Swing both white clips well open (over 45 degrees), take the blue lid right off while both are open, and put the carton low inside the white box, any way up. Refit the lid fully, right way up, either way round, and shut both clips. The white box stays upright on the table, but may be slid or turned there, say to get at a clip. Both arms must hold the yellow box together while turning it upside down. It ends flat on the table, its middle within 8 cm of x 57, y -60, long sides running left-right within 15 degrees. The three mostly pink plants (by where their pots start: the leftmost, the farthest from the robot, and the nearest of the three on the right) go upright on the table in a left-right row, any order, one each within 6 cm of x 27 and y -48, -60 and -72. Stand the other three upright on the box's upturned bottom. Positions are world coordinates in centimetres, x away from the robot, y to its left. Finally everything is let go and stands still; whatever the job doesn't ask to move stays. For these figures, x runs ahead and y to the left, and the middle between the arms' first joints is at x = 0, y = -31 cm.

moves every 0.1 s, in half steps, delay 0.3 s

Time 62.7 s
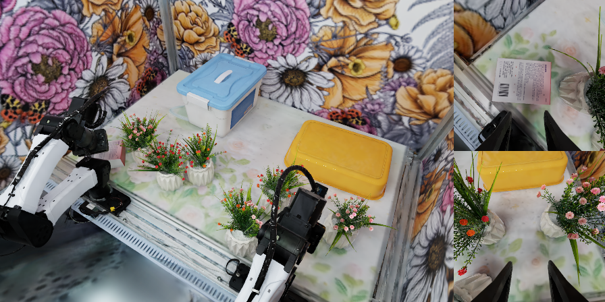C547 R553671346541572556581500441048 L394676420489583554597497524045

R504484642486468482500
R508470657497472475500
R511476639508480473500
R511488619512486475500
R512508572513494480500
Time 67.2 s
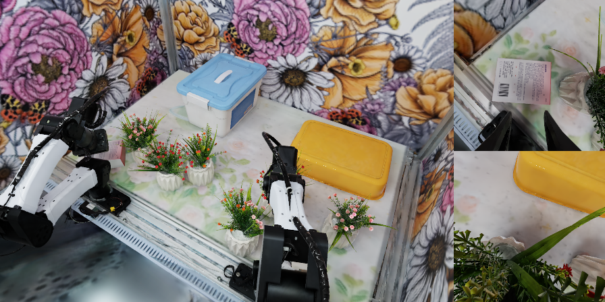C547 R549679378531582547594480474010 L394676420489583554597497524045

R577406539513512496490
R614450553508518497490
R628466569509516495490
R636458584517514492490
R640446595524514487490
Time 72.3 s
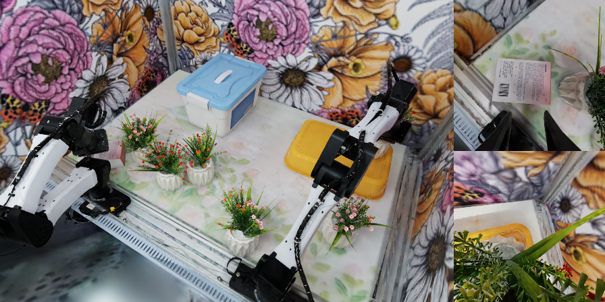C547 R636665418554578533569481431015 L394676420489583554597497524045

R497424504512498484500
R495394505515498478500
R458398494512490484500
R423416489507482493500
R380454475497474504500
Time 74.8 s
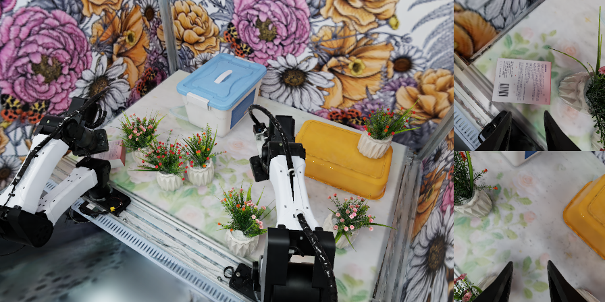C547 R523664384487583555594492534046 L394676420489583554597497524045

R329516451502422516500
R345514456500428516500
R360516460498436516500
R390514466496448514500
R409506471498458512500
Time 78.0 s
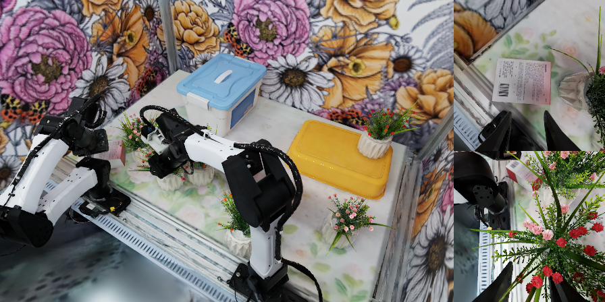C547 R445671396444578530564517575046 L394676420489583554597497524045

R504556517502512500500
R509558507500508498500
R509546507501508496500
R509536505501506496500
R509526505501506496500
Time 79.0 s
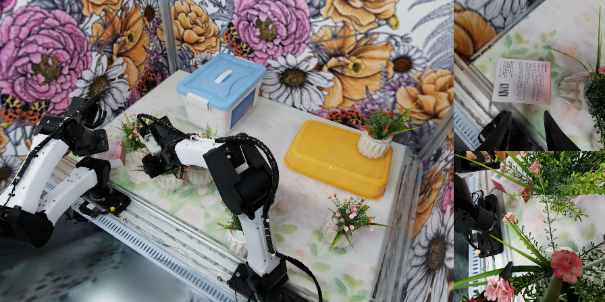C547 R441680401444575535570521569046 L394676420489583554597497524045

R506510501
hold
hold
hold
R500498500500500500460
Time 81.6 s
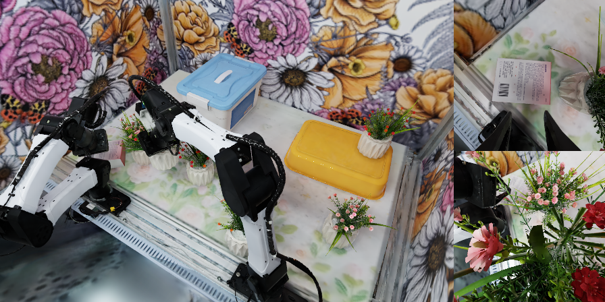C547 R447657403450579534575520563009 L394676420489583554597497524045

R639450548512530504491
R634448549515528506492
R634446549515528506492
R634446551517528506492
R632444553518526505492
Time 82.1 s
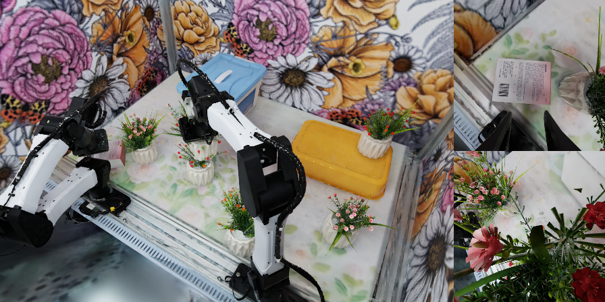C547 R479657414463582544590520540009 L394676420489583554597497524045

R628444551518524505492
R628444553518524503492
R629442559518526503492
R628444567518526503492
R630452569516526502492
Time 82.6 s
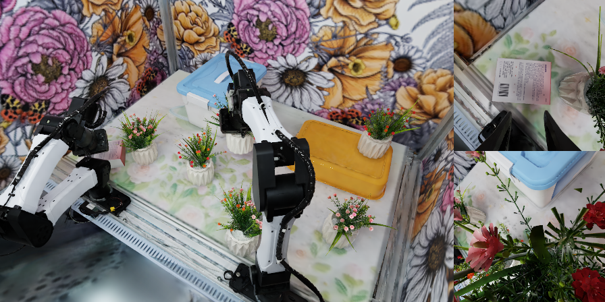C547 R512656424476582552597519514009 L394676420489583554597497524045

R632460567514526502492
R632460565514526500492
R634458566514526500492
R634456564514526498492
R636456564514528498492
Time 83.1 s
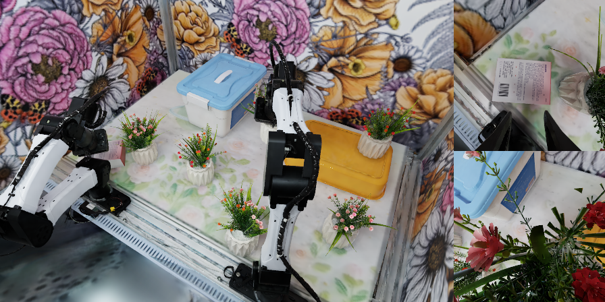C547 R538655434488581557598519494009 L394676420489583554597497524045

R639458560512530498492
R637464556510530497492
R634468551508532497492
R596500534507524497492
R560532519507516497492
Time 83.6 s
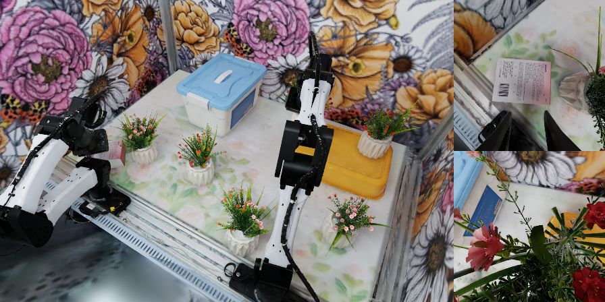C547 R566654446500580561595520475009 L394676420489583554597497524045

R523544505504508499492
R514530512511504495492
R511488520519502493492
R508496515513500496492
R505496509508500497492
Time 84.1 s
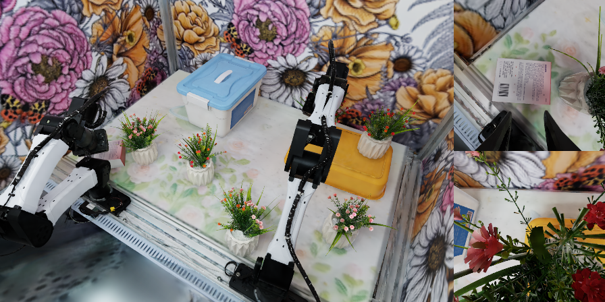C547 R579665448506581558591519464009 L394676420489583554597497524045

R503494507506500499492
R502494502
R502496502
R502496500
R500496500
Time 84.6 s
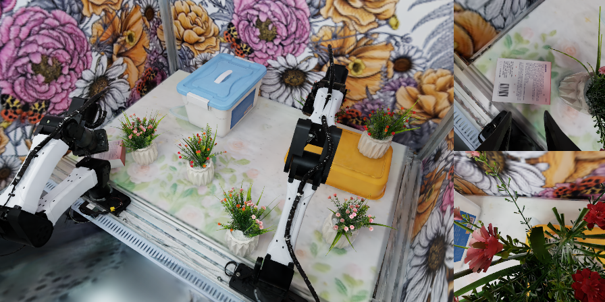C547 R580665450508578562591520464009 L394676420489583554597497524045

R500496502
R500496502
R500496500
R500496502
R500496502
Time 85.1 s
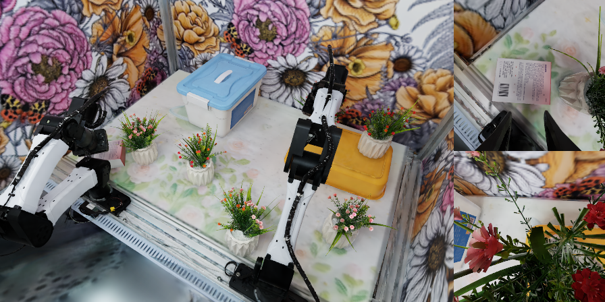C547 R580665450508578562591520464009 L394676420489583554597497524045

R500496502
R500496500
R500496502
hold
R500496502
R500496500
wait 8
R498500502500500498528
R498502502500500498528
R498478500506500499521
R502452498510500497500
R500416498519500497500
R496386499527500496500
R461406488519488495500
R429440476507478493500
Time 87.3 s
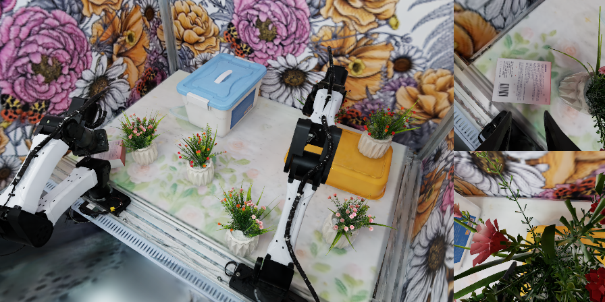C547 R580664450508576564592520465036 L394676420489583554597497524045

R391494456489466492507
R360530450477456491507
R342548443473446488508
R344548435472444486505
R352544432476442484500
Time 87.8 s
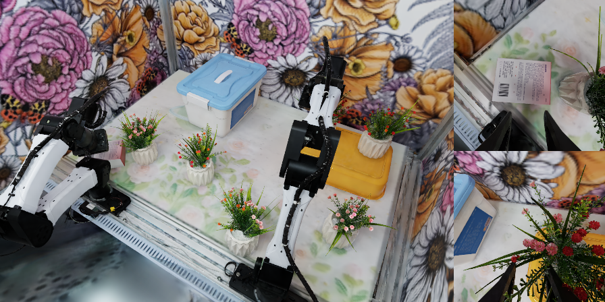C547 R567654445503574568596516478042 L394676420489583554597497524045

R356540431478442485500
R357540429480438483500
R357542429480436483500
R370540435484440486500
R385536439486444486500
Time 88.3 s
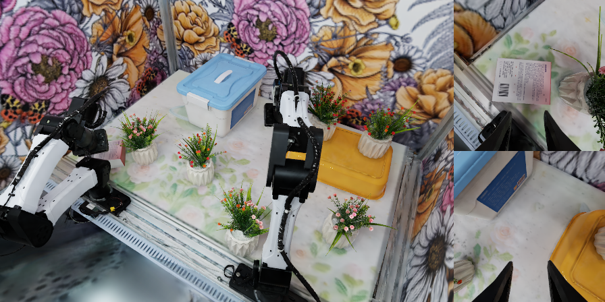C547 R536664434487584553599506514047 L394676420489583554597497524045

R416528450489456490500
R435518456491466493500
R464506469493480495500
R483500477494490497500
R495496481494496499500
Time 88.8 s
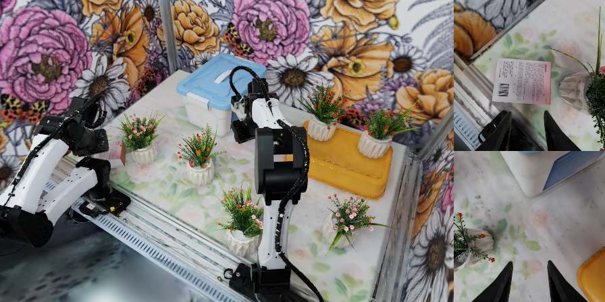C547 R513672426478588541588501547047 L394676420489583554597497524045

R498496484494498499500
R498496484
R498496484
R498494486
R497494492
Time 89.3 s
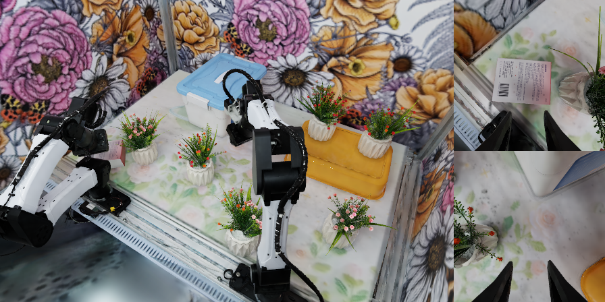C547 R511673425477589539586500550047 L394676420489583554597497524045

R497496495
hold
R497498504
R499498504
R499498504
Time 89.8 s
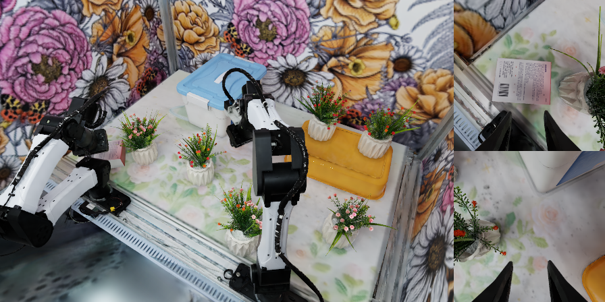C547 R511672422477590537586501551047 L394676420489583554597497524045

R499496504
R499496504
R499498504
R499498504
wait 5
R476502497501504494500
R453502491501508490500
R416502482507518481500
R394502475512528473500
R409516475514532474500
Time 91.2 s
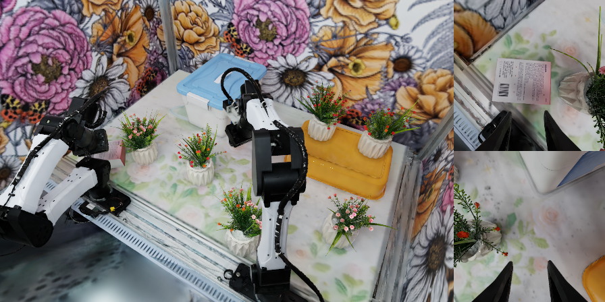C547 R507672422478590537586500551047 L394676420489583554597497524045

R432530480516536476500
R485554492512534484500
R522572503508530487500
R533570509505522491500
R527560512505516493500
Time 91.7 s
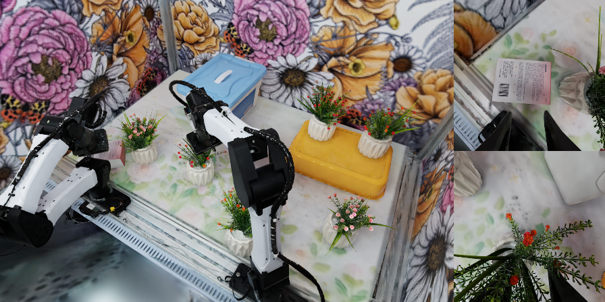C547 R482674416491589545588486546047 L394676420489583554597497524045

R520544513505512495500
R519536511503508494500
R519532507499508494500
R520534503497508493500
R520534499497506493500
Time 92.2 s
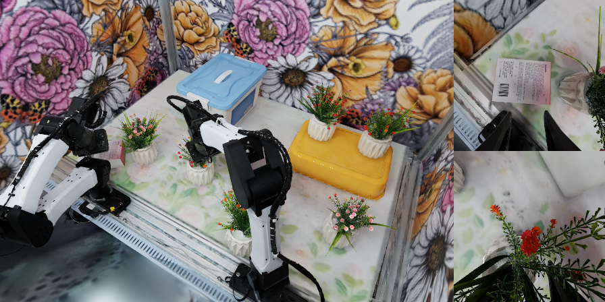C547 R484680416495587548590483539047 L394676420489583554597497524045

R520536499497506493500
R518532499495506493500
R514522500497506495500
R510508501
R504500501
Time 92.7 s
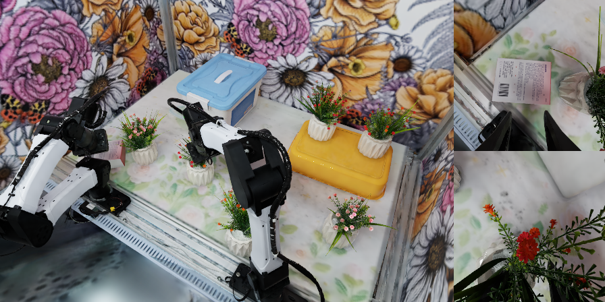C547 R486683416498588548591482538047 L394676420489583554597497524045

hold
hold
hold
R500498498500498500460
R500498498500498500460
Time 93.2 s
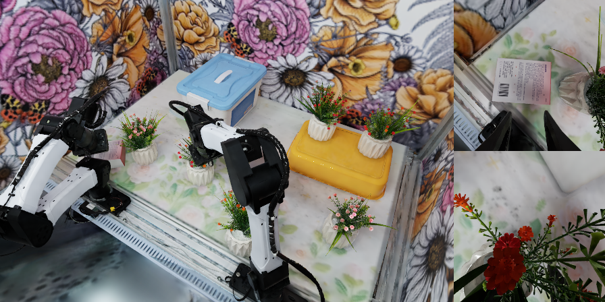C547 R487684417499588548591481536047 L394676420489583554597497524045

R500496500500498500473
R498498498498498500491
R498498498498498500491
R498498498498498500491
hold
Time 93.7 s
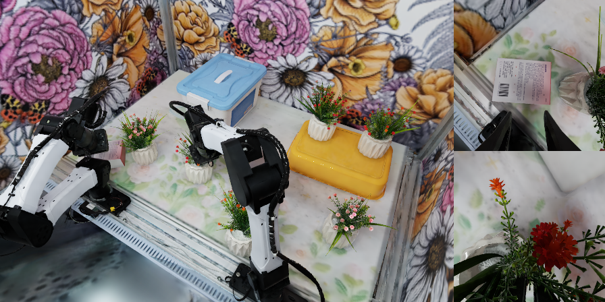C547 R487684417500588548591481536010 L394676420489583554597497524045

hold
R498498498
hold
hold
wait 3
R498498502
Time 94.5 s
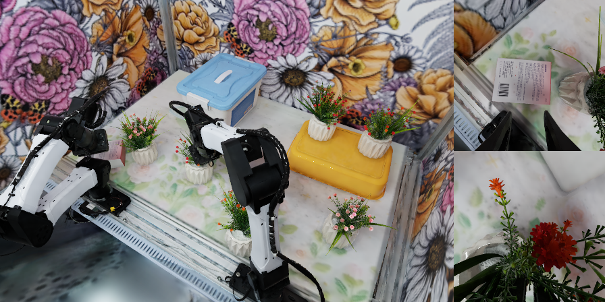C547 R487684416500588547591480537010 L394676420489583554597497524045

R497498504
R497498504
R497498504
R497498504
R497498504
R497498504
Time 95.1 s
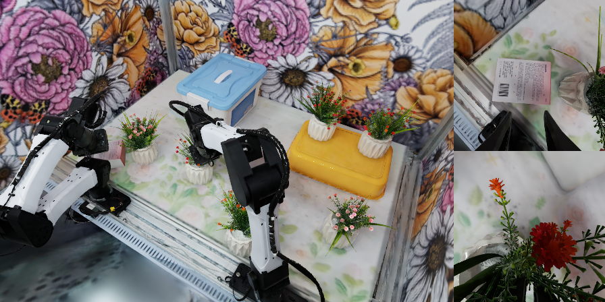C547 R487684416500588547591480537010 L394676420489583554597497524045

R497498504
R497498504
R497498504
R497498504
R497498504
R497498504
R497498504
R497498504
R497498504
R497498504
R498476502
R498456500
R498414500
R501384496
R505362491
R512358484
R550390473496510497491
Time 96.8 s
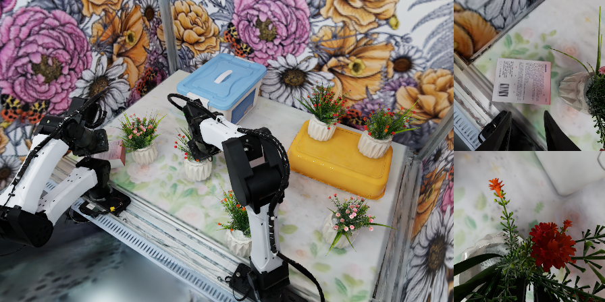C547 R486676418499588547591481537010 L394676420489583554597497524045

R587424468494518497491
R633464462490530497491
R656474466494536497491
R658478470498538498491
R652482469500536500491
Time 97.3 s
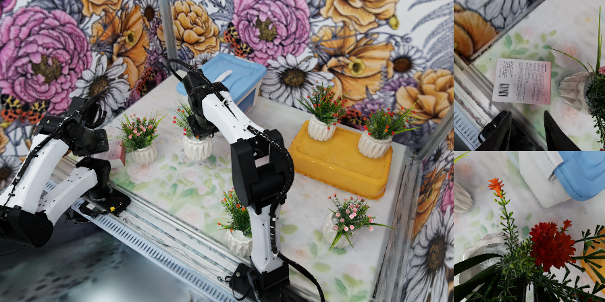C547 R494657420502588547593481530010 L394676420489583554597497524045

R645484472500536498491
R645488474502536498491
R643486474502534498491
R643486474502534498491
R643482478504534499491
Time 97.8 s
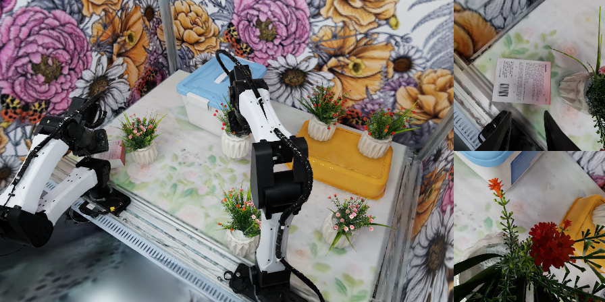C547 R526656418515589544598481504010 L394676420489583554597497524045

R638482479504534499491
R638482483504532499491
R637482489504532499491
R636488493502532500491
R637498491500532500491
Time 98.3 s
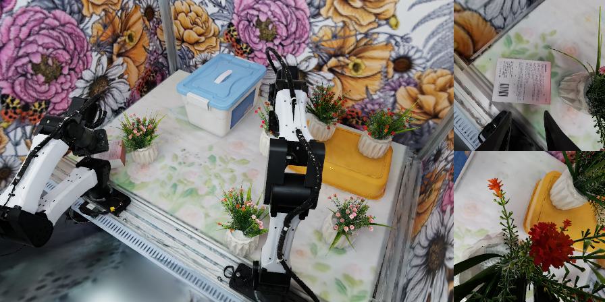C547 R557655414527588538596481478010 L394676420489583554597497524045

R635500489498532502491
R635500487498534502491
R633496487498534502491
R632496484498534500491
R599520484498528502491
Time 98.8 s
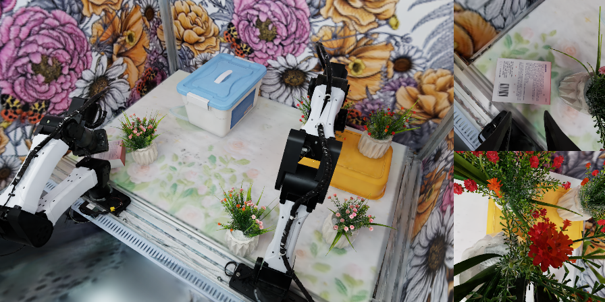C547 R587654414536588532587481455010 L394676420489583554597497524045

R567544483498522502491
R529558484495512503491
R513558492498508500491
R505548497
R504532501
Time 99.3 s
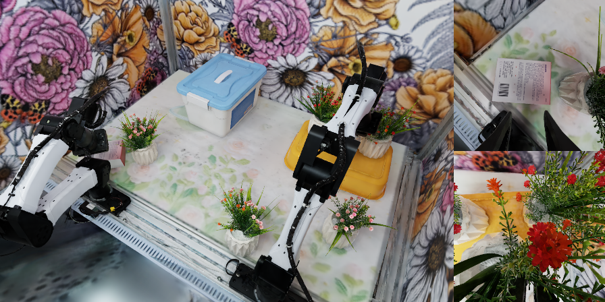C547 R607658412539588525579481441010 L394676420489583554597497524045

R506506501505504495491
R506498499505504497491
R501498492
R499498492
R497498493
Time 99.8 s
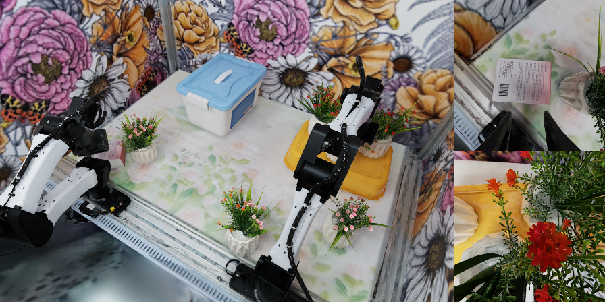C547 R607665412539589524579482441010 L394676420489583554597497524045

R497498493
R497498492
R497498492
R497498492
R497498493
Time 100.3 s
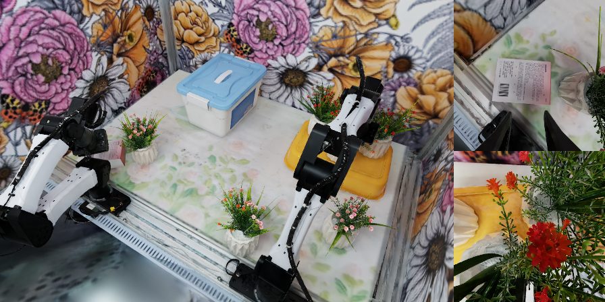C547 R608666412540588525578482440010 L394676420489583554597497524045

R497498493
R497498493
R499498494
R499498494
R497498493
R497498493
R499498496
hold
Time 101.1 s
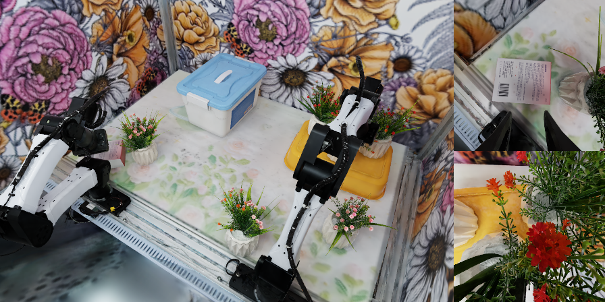C547 R608665412540588525578482439010 L394676420489583554597497524045

hold
hold
R500500502500498500527
R500502502500500500527
R499480504503500494521
R501460504506500489500
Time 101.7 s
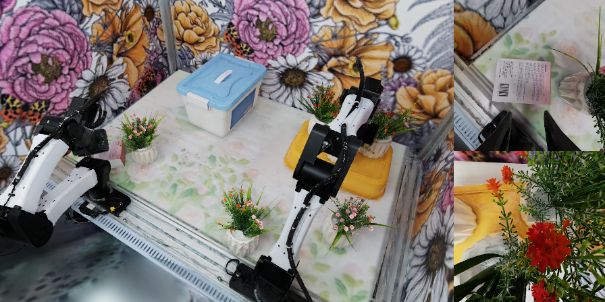C547 R607665411540588524577481440015 L394676420489583554597497524045

R504430503510500483500
R503410507513498480500
R484428488506490487500
R464454469499482494500
R434496436487470508505
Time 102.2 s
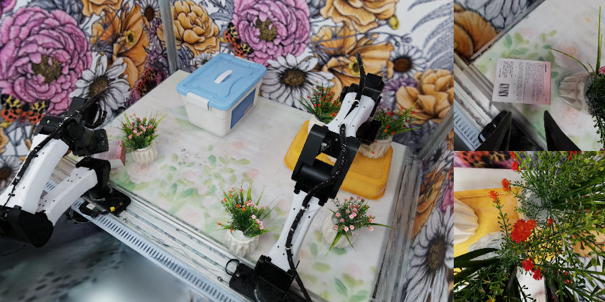C547 R607656410546585527576479438035 L394676420489583554597497524045

R411532413477460519505
R400552405476452527506
R394558404478450529500
R397556402484450530506
R397552402488452531500
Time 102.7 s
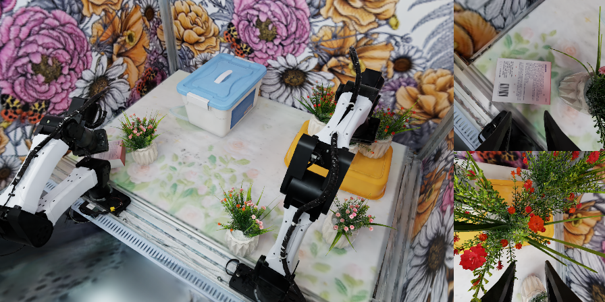C547 R593653394537589528586478455042 L394676420489583554597497524045

R394550404494454529500
R392550406498454530500
R390550406502458529500
R390550408506460527500
R390548408513464524500
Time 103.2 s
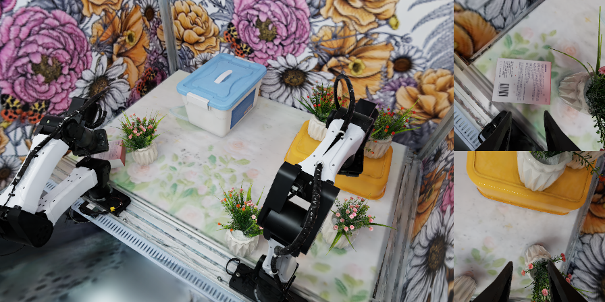C547 R575660373518595527596488476047 L394676420489583554597497524045

R390546410517468521500
R400540421520476515500
R409534432521482511500
R428528453519486511500
R440524467515488510500
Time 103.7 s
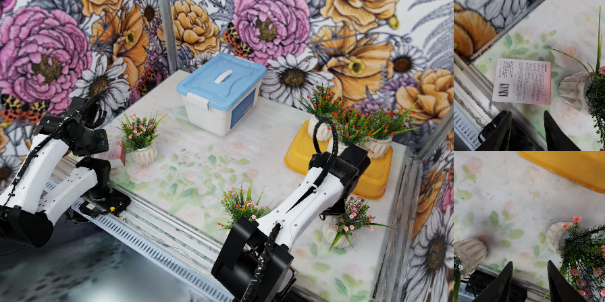C547 R556668351506593536600497491047 L394676420489583554597497524045

R457516488508488511500
R472514500504488515500
R481508507502490514500
R487508508502494512500
R487508508502494512500
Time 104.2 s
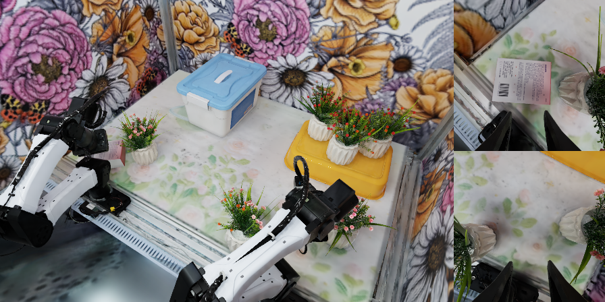C547 R547671342508589544600494494047 L394676420489583554597497524045

R489508508502494512500
R491506509502496512500
R493504505501498508500
R495502503
hold
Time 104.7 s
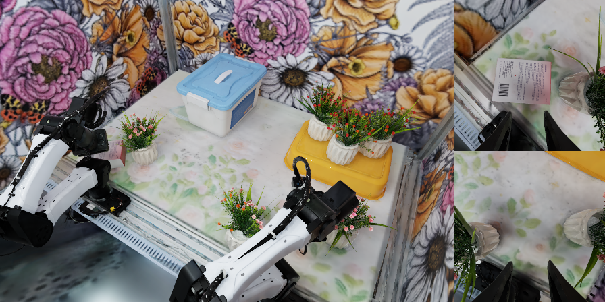C547 R546671343503589545600499497047 L394676420489583554597497524045

hold
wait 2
R478500501500494502500
R456500500501488504500
R423500499501476508500
R408502497501470510500
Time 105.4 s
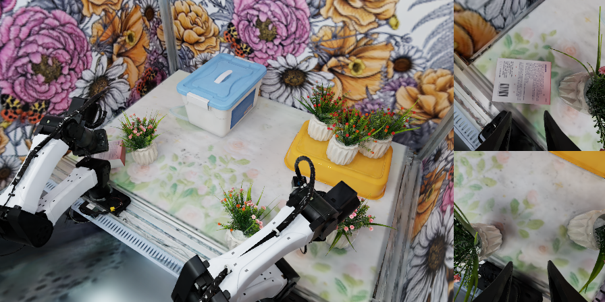C547 R545672344501589546600501498047 L394676420489583554597497524045

R404502496498464514500
R412504496496466514500
R422504497494468513500
R425502499492468511500
R426500506493470509500
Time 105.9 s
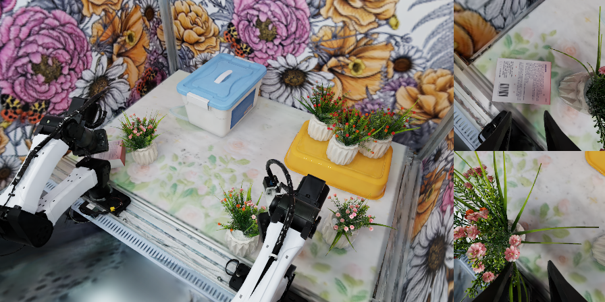C547 R526671344481587545596506528047 L394676420489583554597497524045

R426498512493470509500
R437514517493478507500
R447528521495486505500
R473544522
R491550523506504499500
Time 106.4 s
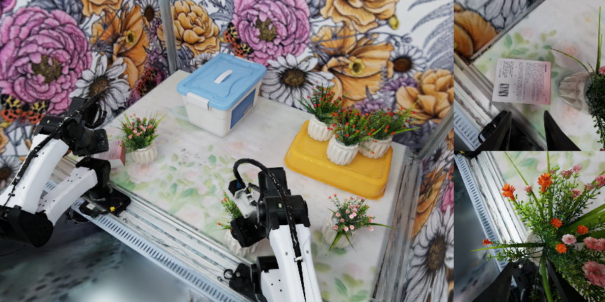C547 R507673341460588527580518557047 L394676420489583554597497524045

R503544525508508499500
R505534525512508498500
R504514527512506498500
R502502527512504498500
R505494525510504497500
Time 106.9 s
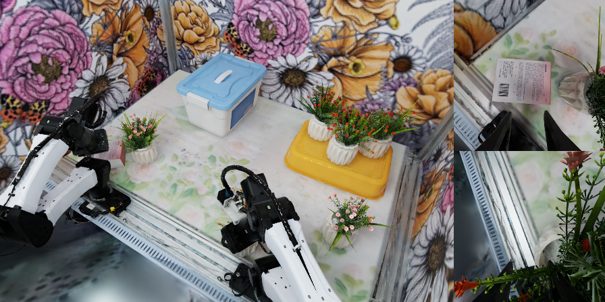C547 R503684341458588521578523559047 L394676420489583554597497524045

R505496521508504497500
R506496517508504497500
R506496517507504497500
R506498515507504497500
R505498511505504497500
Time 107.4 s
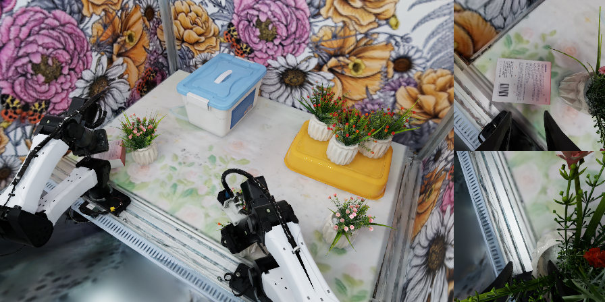C547 R503684342457587524578522559047 L394676420489583554597497524045

R503500507
hold
hold
hold
hold
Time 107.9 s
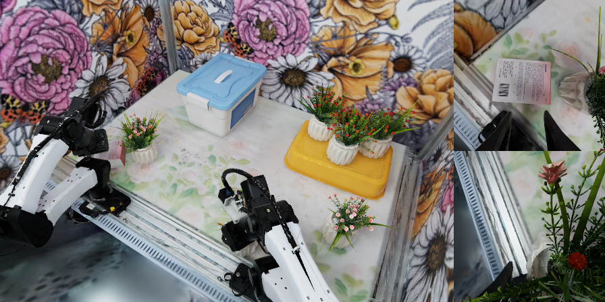C547 R504684344459587527579519558047 L394676420489583554597497524045

hold
R500500498500498500460
R500500498500498500460
R498500498500498500473
R498500498500498500489
